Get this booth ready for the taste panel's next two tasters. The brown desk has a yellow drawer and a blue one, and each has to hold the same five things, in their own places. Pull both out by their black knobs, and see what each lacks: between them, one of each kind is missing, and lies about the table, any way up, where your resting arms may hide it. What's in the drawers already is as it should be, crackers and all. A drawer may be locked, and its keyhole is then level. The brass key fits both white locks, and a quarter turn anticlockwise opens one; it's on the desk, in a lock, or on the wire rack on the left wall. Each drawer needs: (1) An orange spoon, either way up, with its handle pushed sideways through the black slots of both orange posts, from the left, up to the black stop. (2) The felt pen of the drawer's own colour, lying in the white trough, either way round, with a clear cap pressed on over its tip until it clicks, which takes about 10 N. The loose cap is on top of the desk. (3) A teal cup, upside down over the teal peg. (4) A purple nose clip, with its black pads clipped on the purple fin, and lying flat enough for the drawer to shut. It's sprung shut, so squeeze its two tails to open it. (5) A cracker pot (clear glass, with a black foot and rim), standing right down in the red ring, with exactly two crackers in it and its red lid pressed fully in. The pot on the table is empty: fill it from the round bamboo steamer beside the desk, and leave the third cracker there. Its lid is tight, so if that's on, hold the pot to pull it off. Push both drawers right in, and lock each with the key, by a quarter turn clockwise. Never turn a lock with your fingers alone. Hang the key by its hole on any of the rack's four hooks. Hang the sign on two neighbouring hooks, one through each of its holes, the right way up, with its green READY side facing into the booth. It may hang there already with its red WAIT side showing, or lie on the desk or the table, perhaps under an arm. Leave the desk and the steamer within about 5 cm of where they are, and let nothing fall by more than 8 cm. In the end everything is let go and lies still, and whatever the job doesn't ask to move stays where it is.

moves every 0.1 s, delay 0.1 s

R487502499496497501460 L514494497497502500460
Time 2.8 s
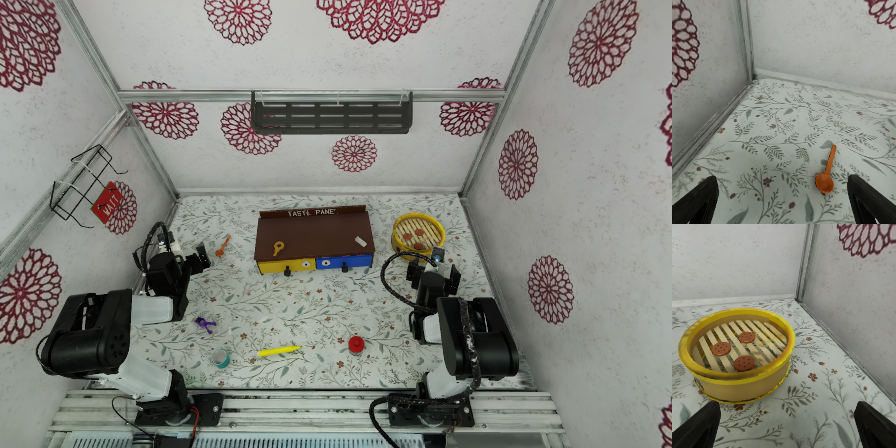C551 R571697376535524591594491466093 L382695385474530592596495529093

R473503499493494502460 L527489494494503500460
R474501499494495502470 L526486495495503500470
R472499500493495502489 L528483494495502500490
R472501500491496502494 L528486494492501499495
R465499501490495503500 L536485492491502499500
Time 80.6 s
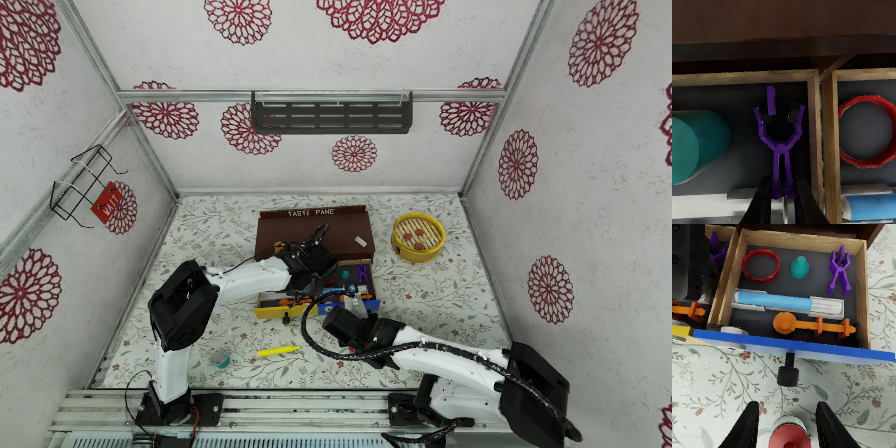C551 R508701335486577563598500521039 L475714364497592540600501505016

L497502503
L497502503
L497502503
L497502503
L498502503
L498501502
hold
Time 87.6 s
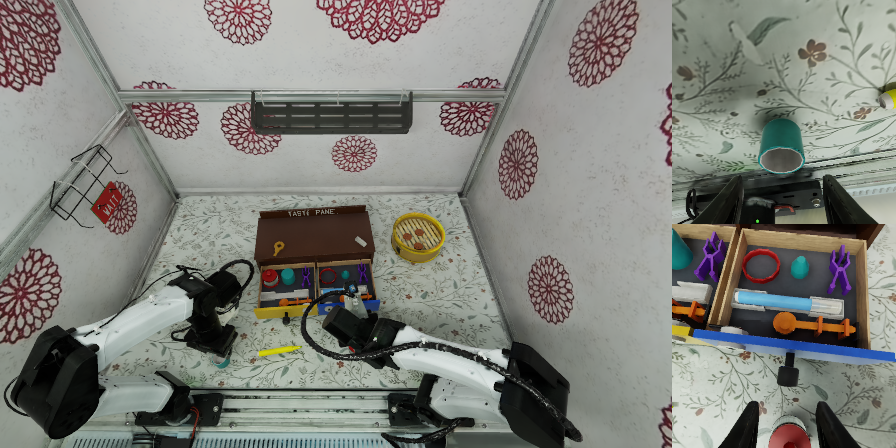C551 R508701335486577563598500521039 L420711313494598480597501475057

L501514502
L503512505
L503512504
L502512503
L502510503
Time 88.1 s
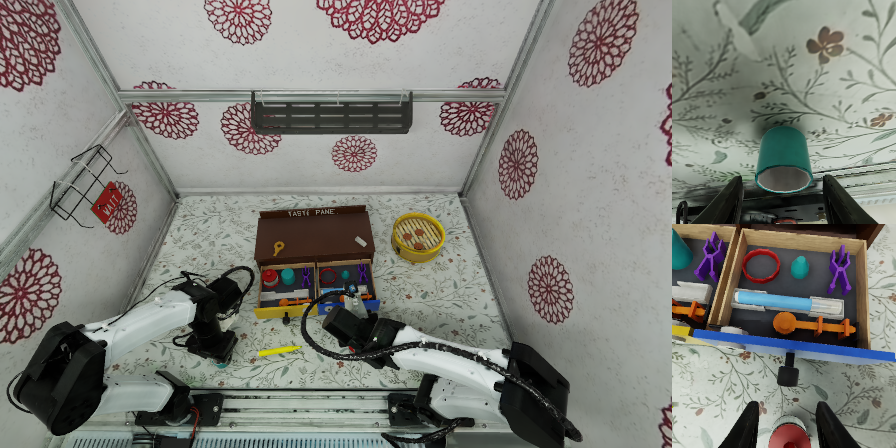C551 R508701335486577563598500521039 L419715311493598479597501475057

L502510504
L502511503
L501512502
L501509503
L502506504
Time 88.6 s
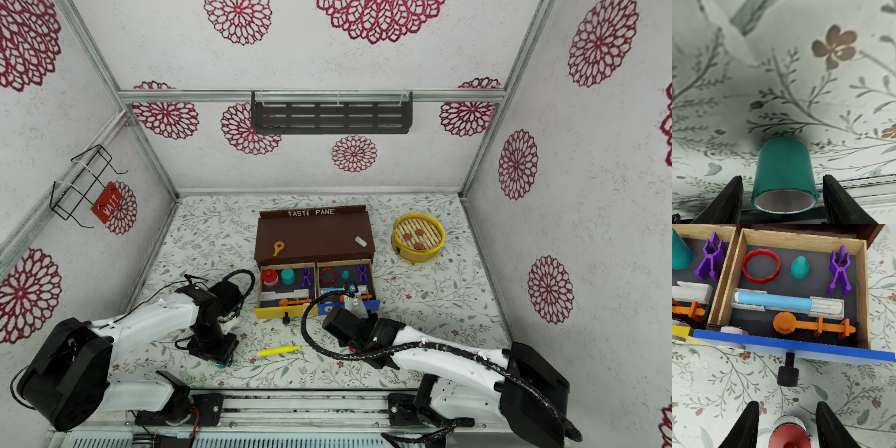C551 R508701335486577563598500521039 L419718311493598479597501475057

L502503504
L502503503
L501502503
L501502502
L501502502
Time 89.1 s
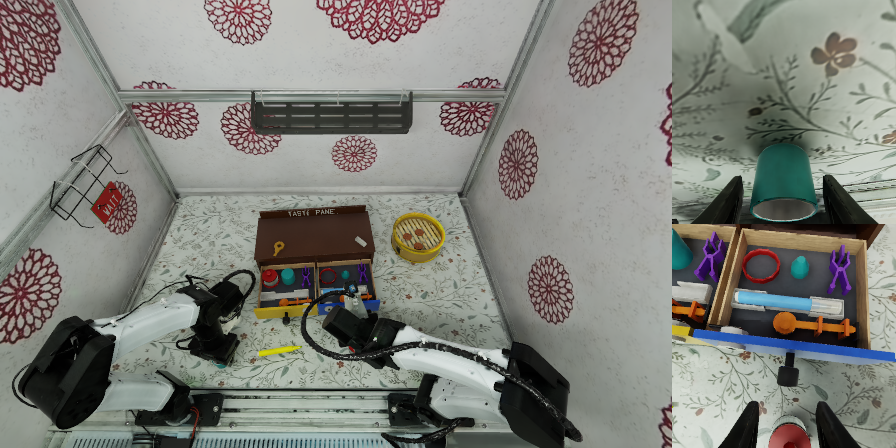C551 R508701335486577563598500521039 L419719312494598480597501475057

L501501502
hold
hold
hold
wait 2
L500500500501500500471
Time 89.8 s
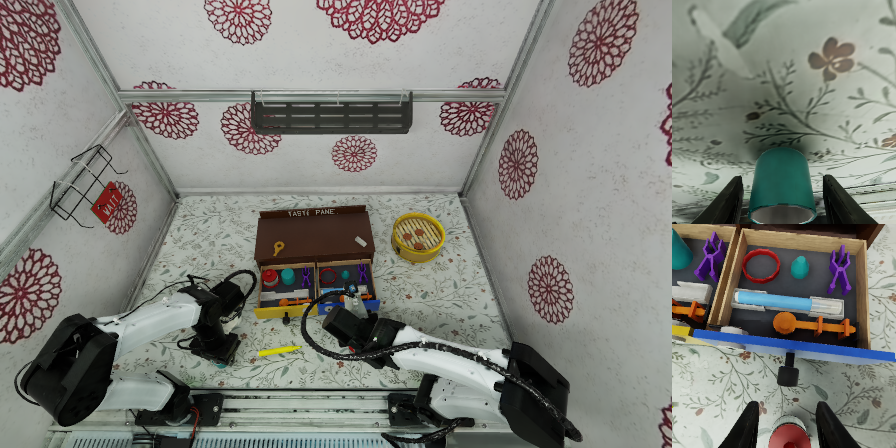C551 R508701335486577563598500521039 L420720312494598480597501474057

L500499500501499500471
L500499500500499500485
L500500500500499500490
L500500500500500500490
L500500500500500500490
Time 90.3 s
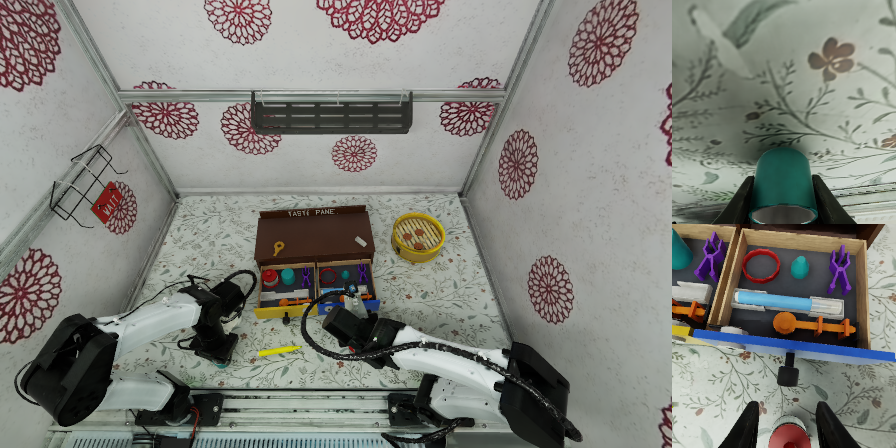C551 R508701335486577563598500521039 L420720312494598480597501475039

R497496502496500505518 L500485500
R494492503492499511518 L500470501501500499490
R493491503492498512510 L501467501
R488485502491497516500 L509465504505501494490
R483482501490495519500 L515467504506502490490
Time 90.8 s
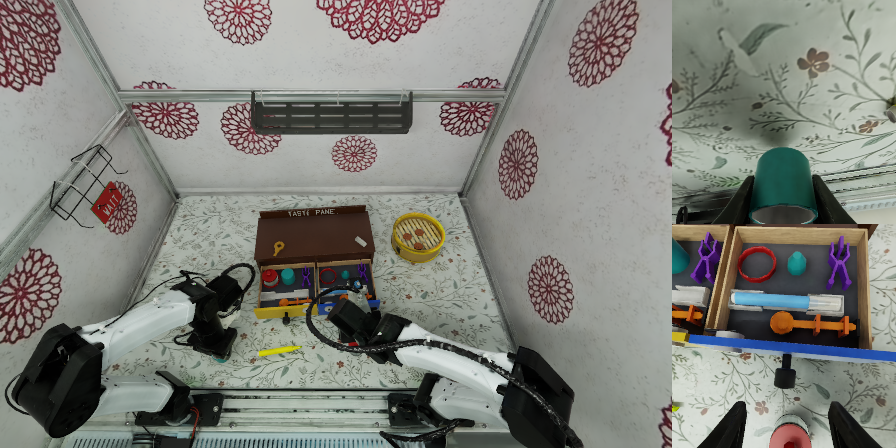C551 R509701336482579558598508519057 L421713314496599484597500475039

R484484502492495516500 L515474503505502490490
R482482502491494518500 L522476508508503486490
R480481501490493521500 L528479510510504483490
R479476504488494524500 L535478515513505480490
R477473503488493526500 L540475521517505476490
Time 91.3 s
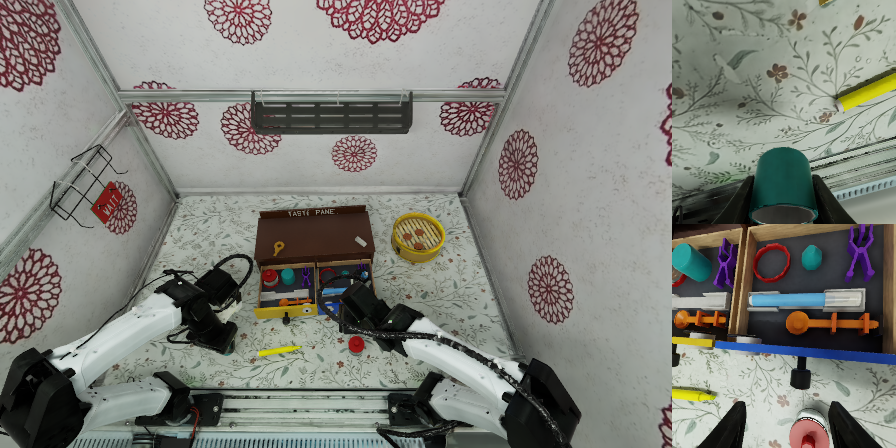C551 R507698337467582547595528516057 L426705316508599493596490472039

R474471503489492527500 L543473525519505475490
R474472501489491528500 L544472527520505474490
R474473501489491528500 L545472527520505474490
R474472502488491528500 L545472527520505473490
R474470503488491528500 L545473526520505473490
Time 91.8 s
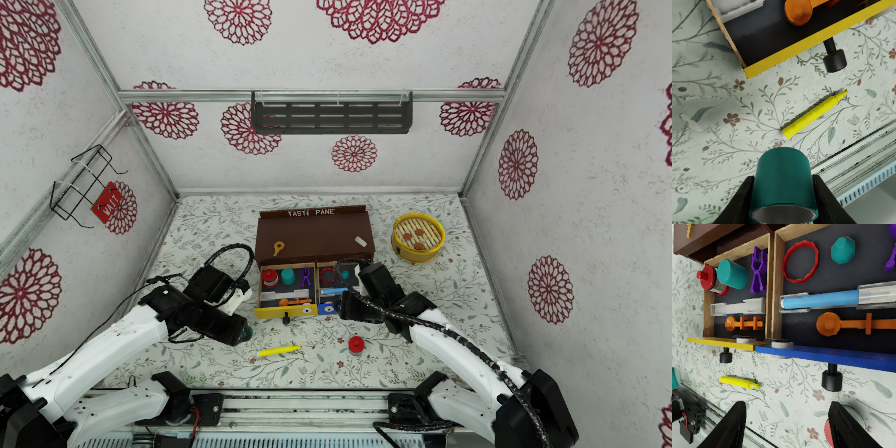C551 R504693339445576534583555511057 L439697322533594512589473464039

R475468504488492529500 L545472526520505473490
R475467503489492529500 L546469527521505472490
R476467502489492529500 L547466528522505472490
R477466503489492530500 L548463528523505471490
R478465504489493530500 L548459529525506470490
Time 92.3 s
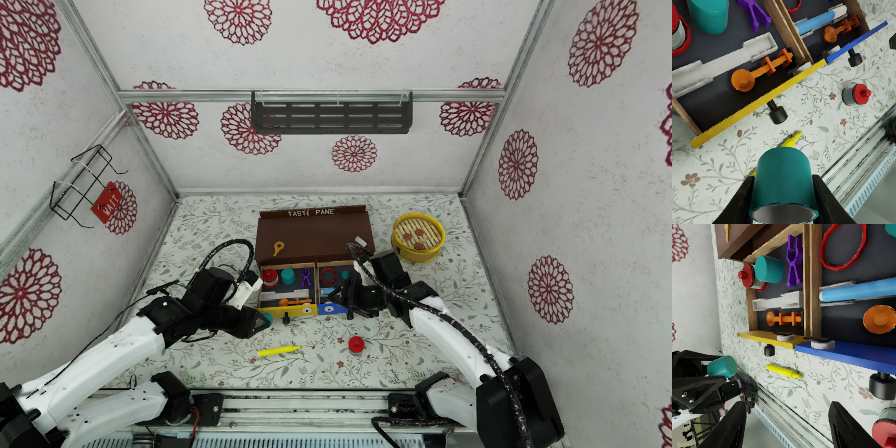C551 R499688341424562520564577501057 L451693328556579525579458455039

R479464504489493530500 L548456529526506470490
R481465503490493529500 L547453529526506469490
R486472500493493522500 L537458523522505475490
R488476499493493521500 L533459521521504477490
R490481497492494519500 L531458519520504478490
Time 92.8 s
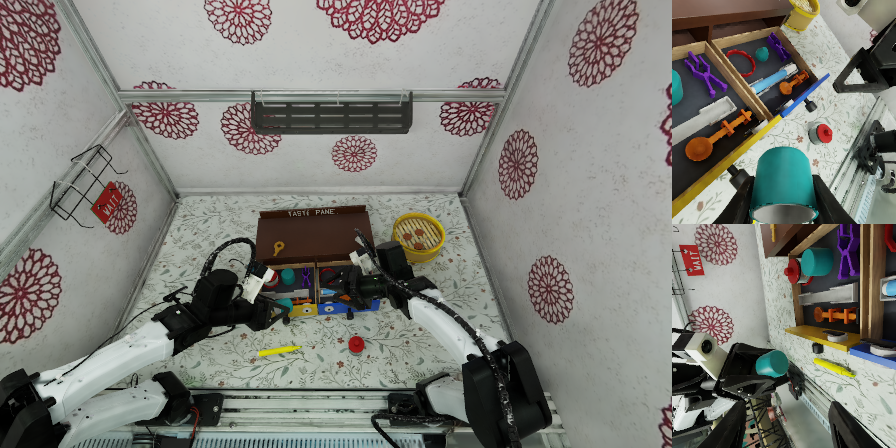C551 R493680344409541511540591491057 L464688335574556536565450443039

R491484497492494518500 L531460518520505478490
R494487497494495514500 L524464514517504482490
R495486498496495513500 L521463512517504483490
R496487498496495512500 L519463509516504484490
R497490497496495511500 L518466508515504485490
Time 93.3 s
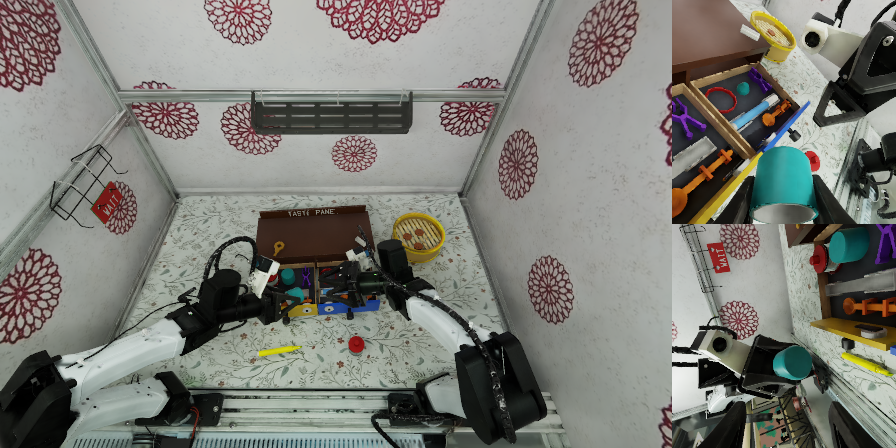C551 R490677345404527507525595483057 L471684340582541540557447437039

R497492497497495510500 L516470507514504486490
R498492497497495509500 L515470506514503487490
R498492497498496509500 L514470506514503487490
R499492497498496508500 L514469505514503487490
R500494496499496507500 L511471505513503488490
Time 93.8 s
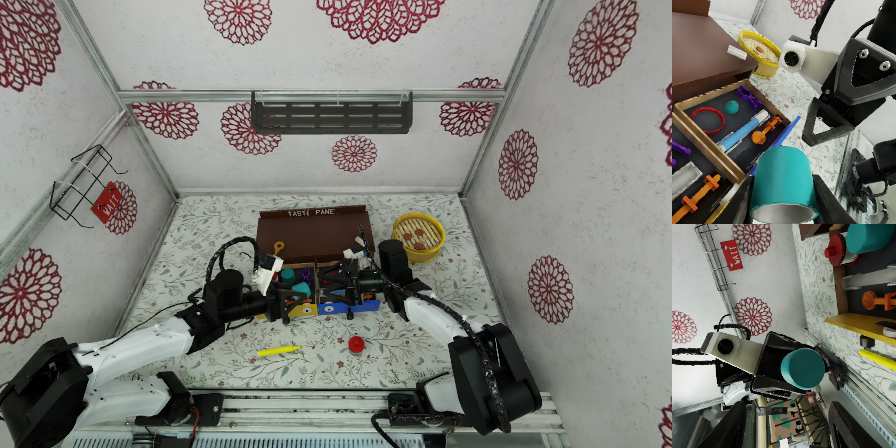C551 R489675345402518505517596478057 L475681342586532541552447433039

R500495496500496505500 L509473503512503490490
R501497496500496504500 L506474502511502491490
R501499496500497503500 L505476501510502492490
R501500495500497502500 L505478500509502493490
R501501496500497501500 L505479500508502494490
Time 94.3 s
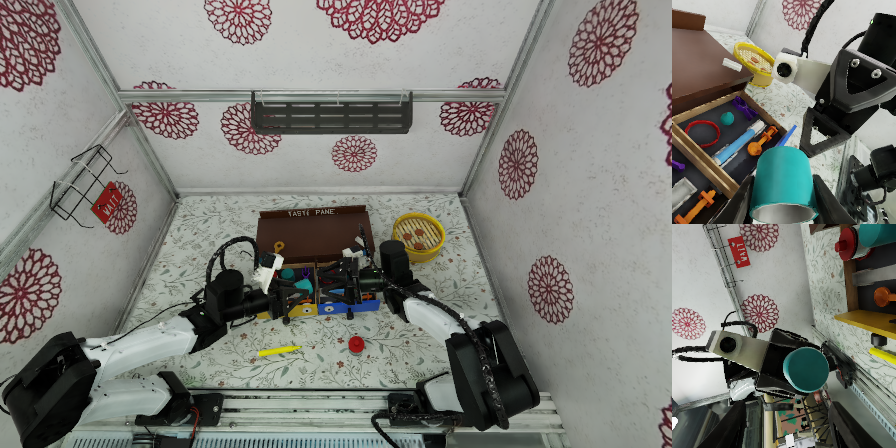C551 R489673345401514503513597477057 L476679343587527542549447431039

R501500497 L504481500508502494490
L503484501507502495490
L502487501506501496490
L501492501504501498490
L500496501
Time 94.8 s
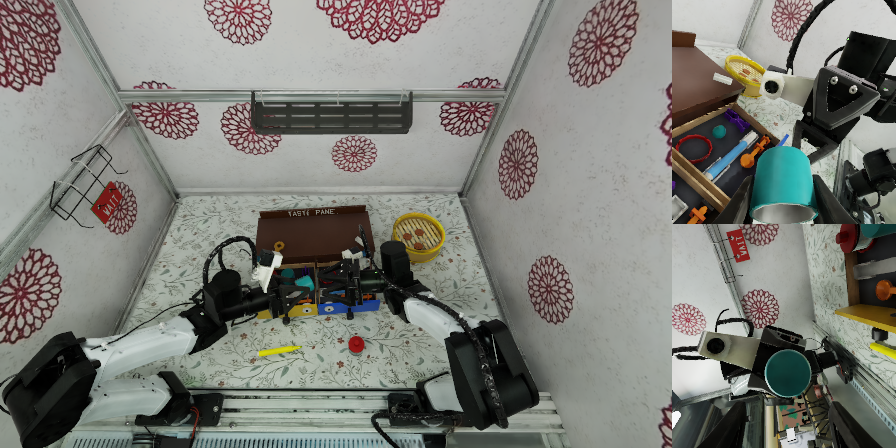C551 R489673344401513501513597477057 L478675343589520541545449427039

hold
hold
hold
R491500502
R484501502
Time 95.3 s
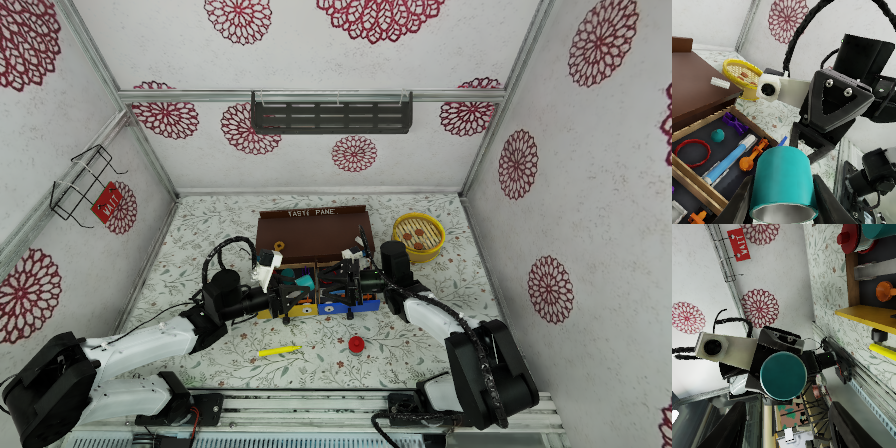C551 R489673344401513501513597478057 L478674343589519541545450426039

R480500503
R483496504
R485492507502503500500
R486491508503504501500
R485491507503503501500
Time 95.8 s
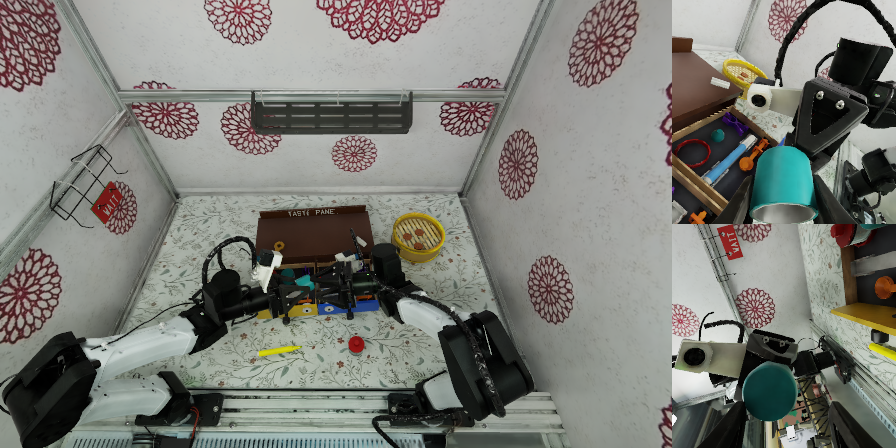C551 R484676343401515499515596476057 L478675343589519541545450426039

R487491507502503501500
R488491507502502501500
R487491507502502501500
R486491506502502501500 L500498500
R488491506502502501500 L500498500
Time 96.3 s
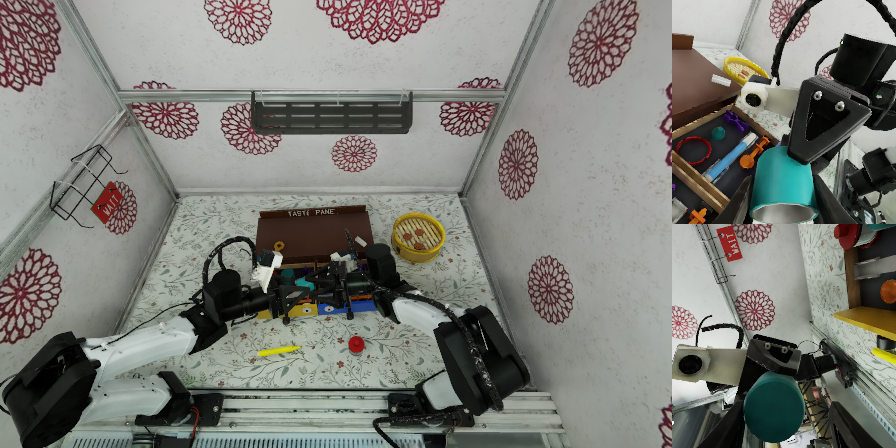C551 R481676344401515500515596476057 L478675343589520541545450426039

R491490506502502501500 L500498500
R493490507502503502500 L500498501
R494489506502502502500 L500498501
R494490505503502502500 L501498500
R494490505503502501500 L501498500
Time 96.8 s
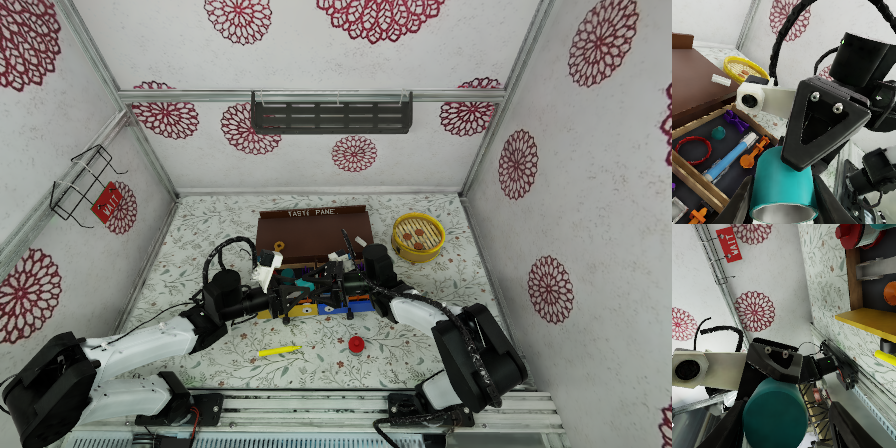C551 R480676344401515500515596476057 L478675343589520541545450426039

R495491504502501501500 L501498500
R497493504
R499497502
hold
hold
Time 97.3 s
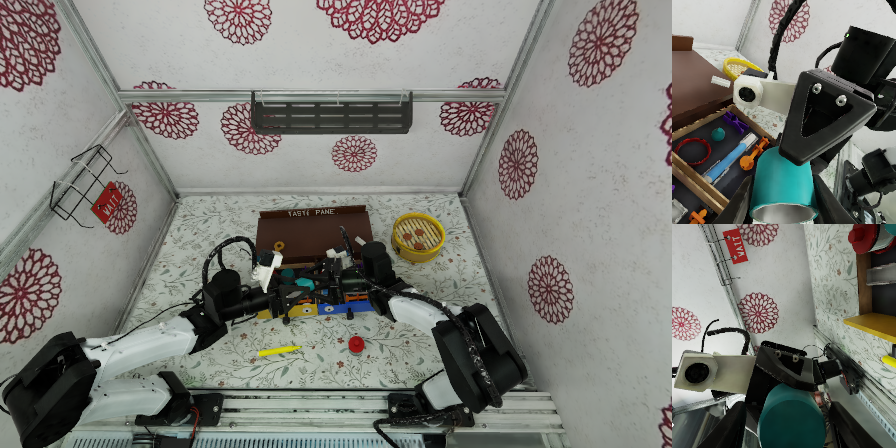C551 R478674345401514502514597478057 L478675343589519541545450426039

hold
R500500500500500500471
R500500500500500500471
R500500499500500500485
R500499499501500500489
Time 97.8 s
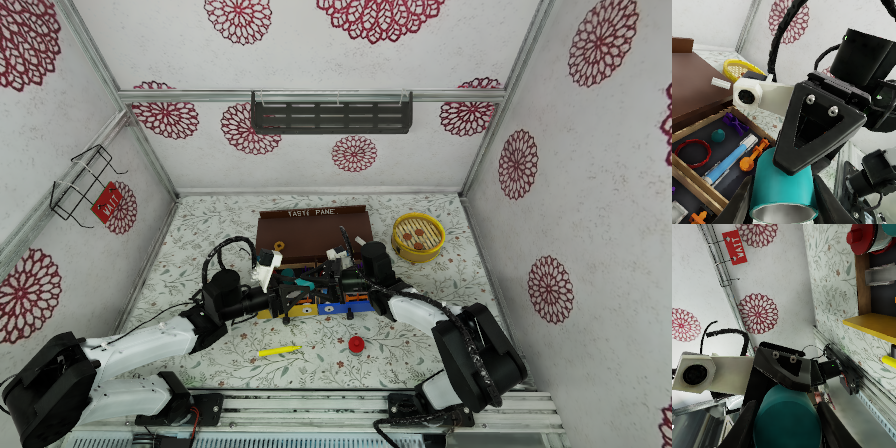C551 R478674345401515502514596477039 L478674343589519541545450426039

R500499499501500500489
R500499499501500500489
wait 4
L499501501499500500519
L499501501499500500519
L500501500499500500513
L501501499
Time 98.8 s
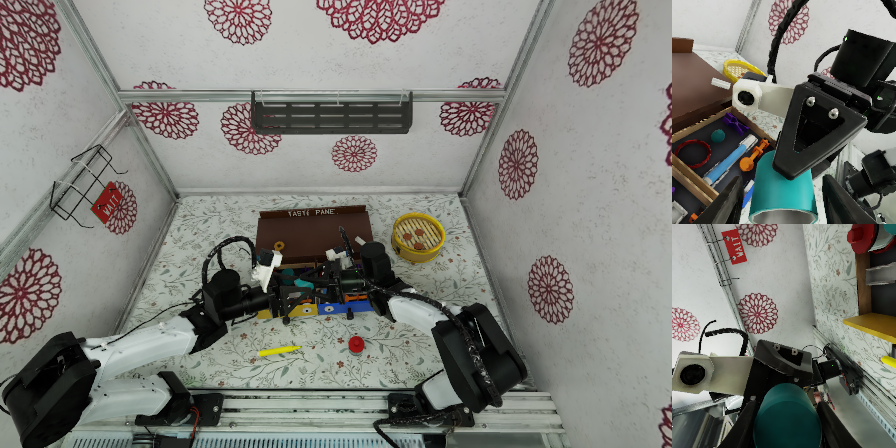C551 R478674345401515502514596478039 L478674343589519541545450426057

hold
hold
L487499493
L474497487
L465504479502503505500
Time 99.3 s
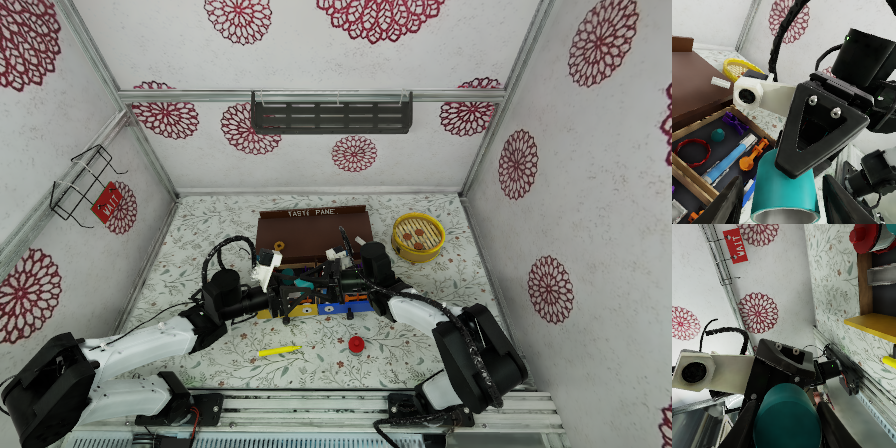C551 R478674345401514502514597478039 L477673343589519541545450426057

L462518473503507510500
L476529477501508512500
R505507506502501493490 L483543476500511517500
R509512511506501486490 L486551474502514520500
R512516517509502480490 L483555472504515522500
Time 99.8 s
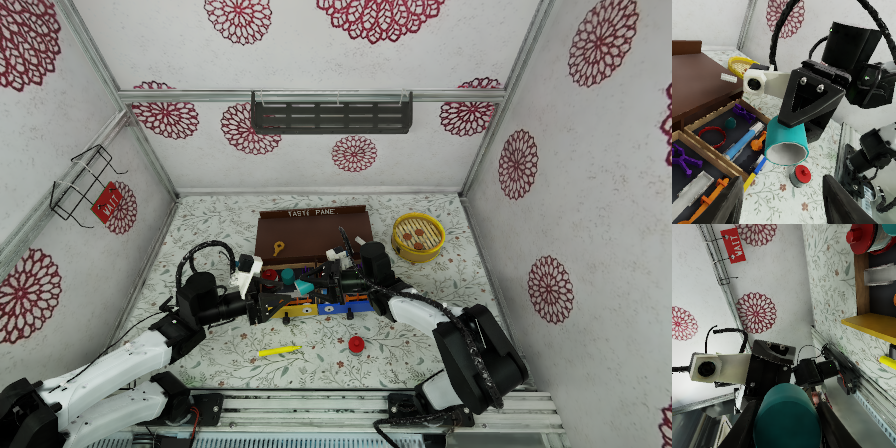C551 R478675345401517502516596479039 L466674338589523538545458421057

R515519520511503476490 L481555471506516523500
R517527517510503473490 L481555469507517523500
R519532515508504472490 L480555469507518523500
R521535515508504471490 L480556468507518523473
R521536517507504470490 L480555467506518523473
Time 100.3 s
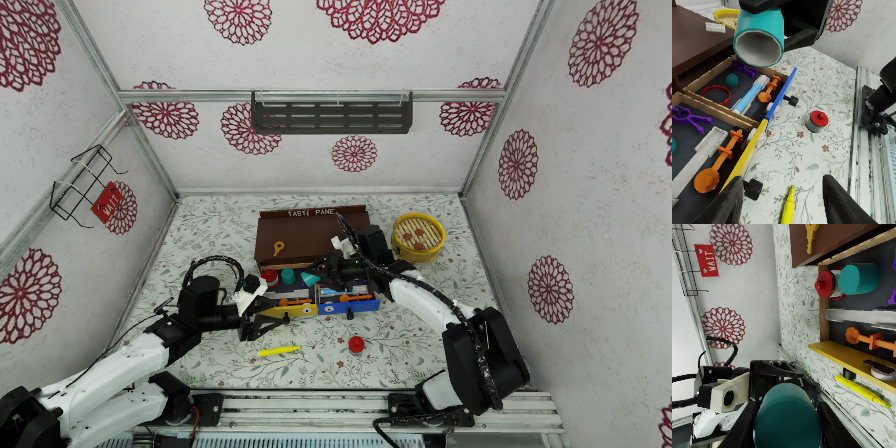C551 R482677353409540511540592495039 L460690331586544528540477411050

R521536519507504470490 L479556467506518524486
R521535520507504470490 L478556468506518524500
R522535518508504470490 L477556470506516524500
R522533518508504471490 L476555471505515524500
R520532518508504471490 L481542477503511518500
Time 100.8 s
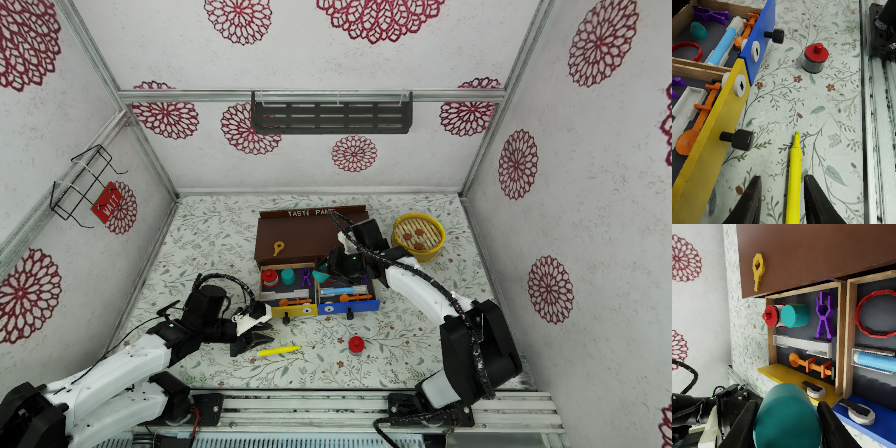C551 R489684360428565523567574503039 L454705324576562518526496404030

R519530519509503471490 L486529482501507512500
R519528519509504471490 L490520487499504507500
R520527520509504471490 L492516488498503505500
R520526520510504471490 L493515488497502504500
R521526521510504471490 L493515488496501504500
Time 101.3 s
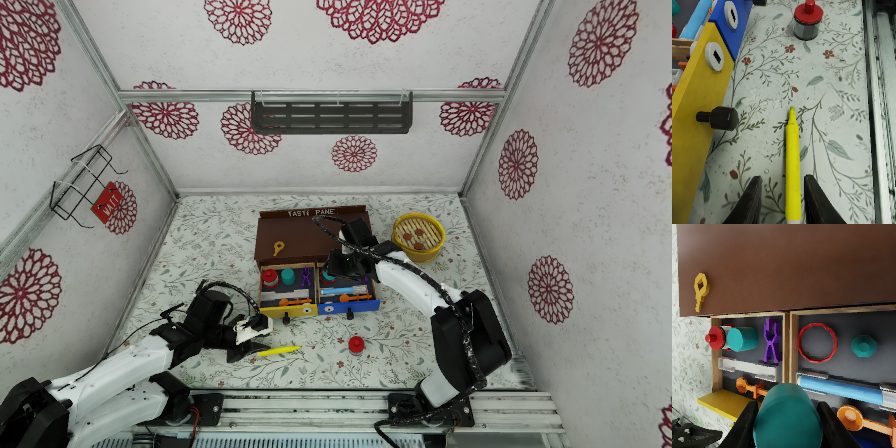C551 R495692367452581535587548509039 L451710321571568516519503402030

R516520515507504478490 L494512490496501504500
R516518515506504480490 L497507494498501502500
R514515514506504482490 L499503497
R513515514506504482490 L500502498
R509513510504503486490
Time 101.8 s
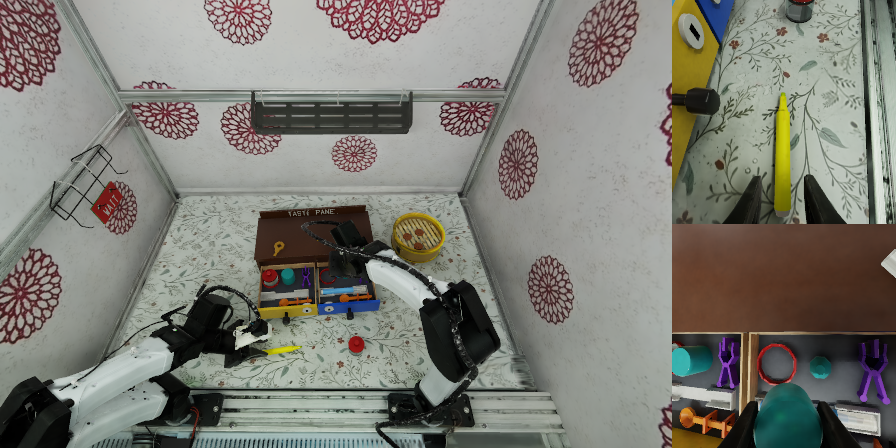C551 R500697372474586545597524510039 L449714319569571513518500402030

R508511510504503488490
R507509511504503489490
R507510511504503489490
R505510511504502489490
R506510511504503489490
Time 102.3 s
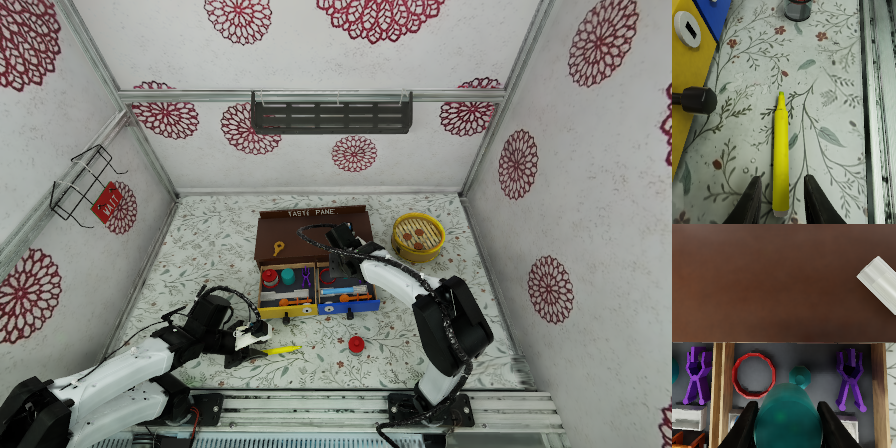C551 R503700374486586549599510510039 L449714318569571513518500402030

R505509511504503490490
R503507509503502493490
R501505507503502495490
R500504506502502497490
R500504505501502497490
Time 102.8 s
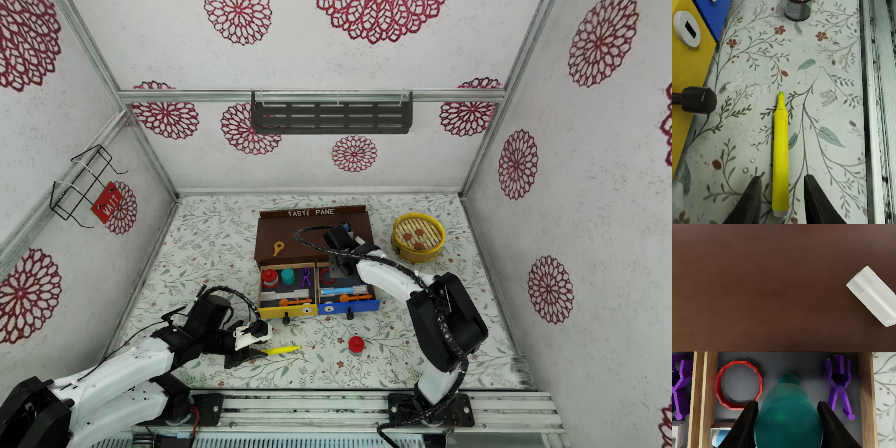C551 R504701376493585552600503510039 L449714318569571513518500402030

R500505504501502498490
R500505503
R500503502
hold
hold
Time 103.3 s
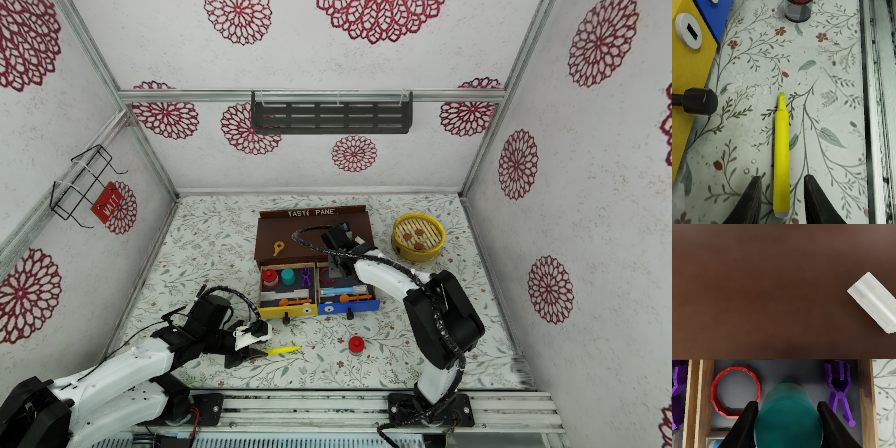C551 R504702377495585553600500509039 L450714318569571513518501402030

hold
hold
hold
R499509500
R499515500
R500521499
